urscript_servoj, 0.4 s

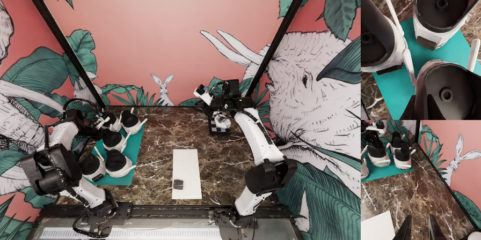R joints 13 102 109 -48 -43 -42, 423 -92 329, 39 78 -49, 92 -36 15, 24. L joints 30 96 75 -49 23 51, 359 432 130, 46 -20 -87, -42 -91 -1, 17. Camera -56 -34 795, 64 3 -77, 6 -100 1
servoj([0.2265, 1.7845, 1.8981, -0.8406, -0.7546, -0.7345]) # right
rq_move(191) # right
servoj([0.5266, 1.6833, 1.3109, -0.8624, 0.4003, 0.8821]) # left
rq_move(212) # left

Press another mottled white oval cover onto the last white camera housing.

rq_move(192) # right
servoj([0.5281, 1.6900, 1.3109, -0.8888, 0.4111, 0.8798]) # left
rq_move(255) # left
